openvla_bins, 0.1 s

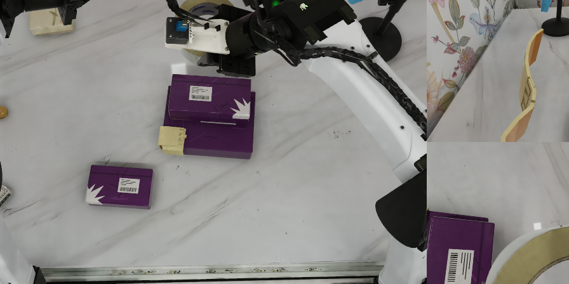R -15 -145 727, -58 7 81, 0 -100 8, 26. L -181 -273 762, 86 -27 44, 35 93 -11, 2. Camera 851, 0 -35 -94

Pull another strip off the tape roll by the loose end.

129 127 129 128 129 130 0 128 128 128 128 128 128 0
